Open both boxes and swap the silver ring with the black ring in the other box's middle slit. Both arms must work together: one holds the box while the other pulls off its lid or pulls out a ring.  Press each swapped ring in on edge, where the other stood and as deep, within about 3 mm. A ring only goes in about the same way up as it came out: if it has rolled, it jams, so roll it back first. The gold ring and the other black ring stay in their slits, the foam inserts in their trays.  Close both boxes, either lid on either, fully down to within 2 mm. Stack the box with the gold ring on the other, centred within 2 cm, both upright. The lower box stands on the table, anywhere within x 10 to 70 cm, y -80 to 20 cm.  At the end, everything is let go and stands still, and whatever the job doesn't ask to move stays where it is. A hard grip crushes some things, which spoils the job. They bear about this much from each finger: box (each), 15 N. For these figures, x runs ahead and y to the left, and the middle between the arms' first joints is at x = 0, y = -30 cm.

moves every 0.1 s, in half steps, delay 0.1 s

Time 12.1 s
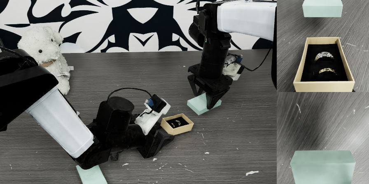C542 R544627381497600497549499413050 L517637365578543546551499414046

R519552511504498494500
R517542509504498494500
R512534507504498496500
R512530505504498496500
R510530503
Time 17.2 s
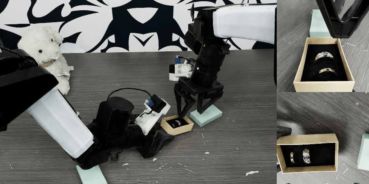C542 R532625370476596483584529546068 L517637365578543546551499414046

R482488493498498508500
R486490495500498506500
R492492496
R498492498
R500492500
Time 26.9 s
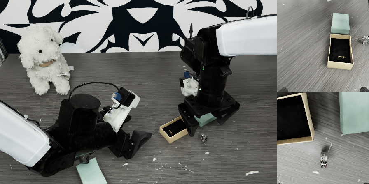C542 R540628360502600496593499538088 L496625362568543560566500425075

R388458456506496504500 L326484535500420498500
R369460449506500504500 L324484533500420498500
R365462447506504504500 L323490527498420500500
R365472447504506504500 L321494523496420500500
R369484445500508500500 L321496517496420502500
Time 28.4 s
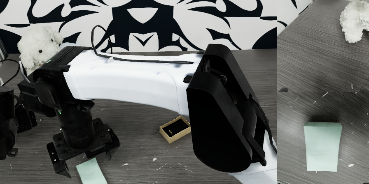C542 R471623331501600500589500546088 L412620374464544582592502539075

R502502504 L486496499506490500500
R502502504 L486492497506490500500
R502500504 L486494495506492500500
R502502504 L486494495504492500500
R502502504 L486496495504492500500
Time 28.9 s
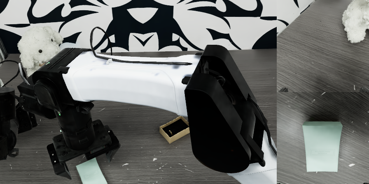C542 R471623331501600499589499545088 L412621375463544582592502540075

R502502504 L488498495502492500500
L492498494
L496500496
hold
hold
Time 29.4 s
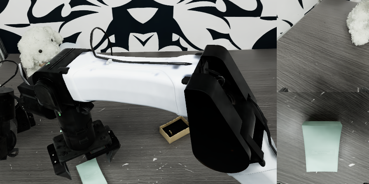C542 R471623331501600499589499545088 L410621374460543581590501543075

hold
hold
R495520510500500500495
R489542519500500500495
R487564521500502500495
R491578518500500498495
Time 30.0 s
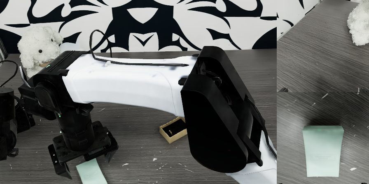C542 R470626332501600499590499544083 L410621374460543581590501544075

R493562510500500500495
R488540509502498504495
R488516507502498506495
R490504507502498506495
R494500504502498504495
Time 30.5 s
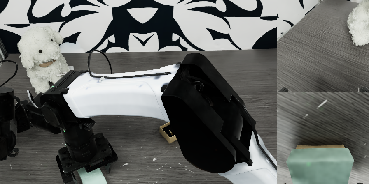C542 R470637333502600499590498544074 L410621374460543581590501544075

R496498504502498502495
R496496502500498502495
R496494504500498502495
R498494502500498502495
R498494502500498502495
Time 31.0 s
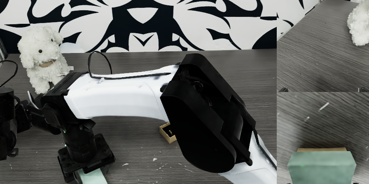C542 R470637333502600499590499544066 L410621374460543581590501544075

R496494502500498502495
R496496502500500502495
R496496502500500502495
R496496500500500502495
R496496500500500500495
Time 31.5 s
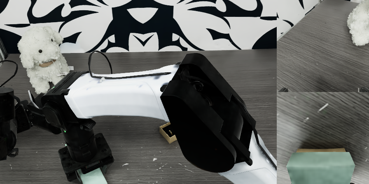C542 R470637333502600499590499544057 L410621374460543581590501544075

R496496500500500500495
R498498500500500500495
R506504498500500498495
R508506496
R508506496
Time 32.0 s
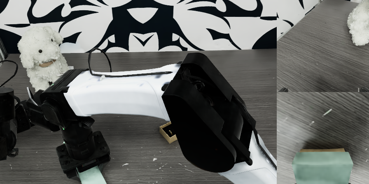C542 R468636334500600500590500544050 L410621374460543581590501544075

R506506496
R506506496
R506506496
R508506498
R508492498
R508480498
R508470498
R508462498
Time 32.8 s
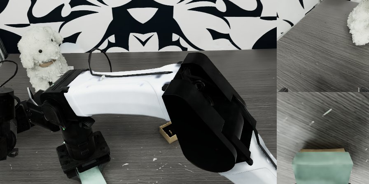C542 R469636334501600500590500544050 L410621374460543581590501544075

R508458502498506500500
R508458508498514502500
R531464514492532504500 L521500489502510500500
R547464522488552507500 L543500478502518500500
R569462526484570509500 L582504454500534500500
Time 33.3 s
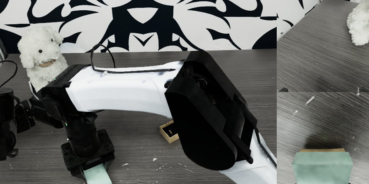C542 R474635334505600495593497538050 L411620373461542582591501542075

R574456530485584513500 L613508440498548500500
R570456530485590515500 L630514427496554502500
R566458531485592515500 L630520423494556504500
R562464531483592515500 L626526419492552506500
R564468529481594513500 L616526420492548506500
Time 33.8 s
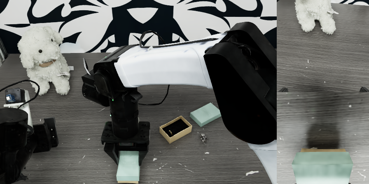C542 R493632339499598481599498487050 L437619361496539592600498505075

R562468529483590513500 L614526422492546506500
R557468527485586513500 L610524424494544506500
R537478522489566513500 L610522426496544504500
R519492517493550510500 L614516428498544502500
R499500512499528510500 L621504432502544498500
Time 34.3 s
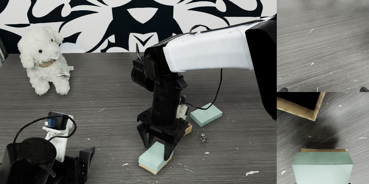C542 R509631344485595473579495439050 L464623344531544584593502465075

R488504507502516508500 L631488437504546492500
R484494507504508508500 L631480447505544486500
R486490509504506508500 L630480453505544484500
R486490509504504508500 L599504473505532486500
R486490509504504506500 L574522490505520486500
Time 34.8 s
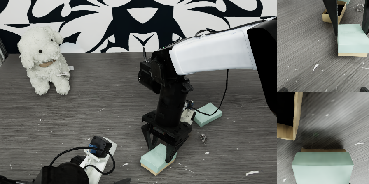C542 R510634344482595473574494433050 L486629331553548570578504438075

R486490509506504506500 L548516501505508486500
R489490511506504506500 L538502506505504484500
R489490511506502506500 L530480506505502480500
R492490506504502504500 L522478505505502484500
R496490502 L516482503503502490500
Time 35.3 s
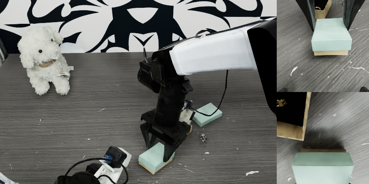C542 R509634345480595474573497432050 L492635330558546567575502433075

R500490498 L512488503504502494500
R502492498 L508494502
R502494496 L508494502
R502498496 L506496502
R502498496 L504498502
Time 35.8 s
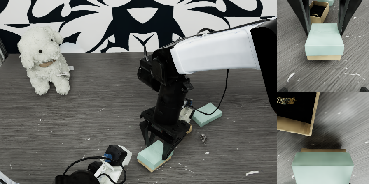C542 R508633346479595476572499431050 L493633330560543567574501433075

R502498496
hold
hold
hold
hold
